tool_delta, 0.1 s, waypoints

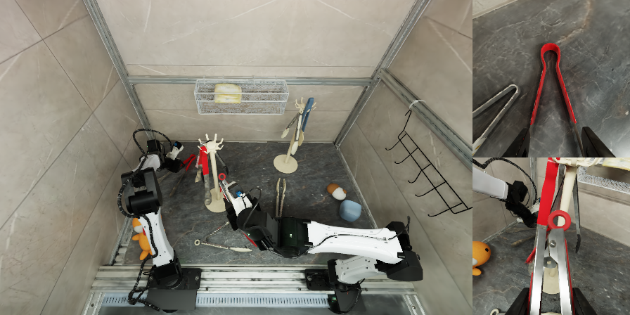R -12 563 299, -50 31 81, 83 -9 55, 40. L -303 818 638, 33 78 54, 86 -2 -50, 49. Camera 885, 1 77 64, 100 -1 0

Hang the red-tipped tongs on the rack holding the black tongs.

R572500498489514509460 L500500500501500500501
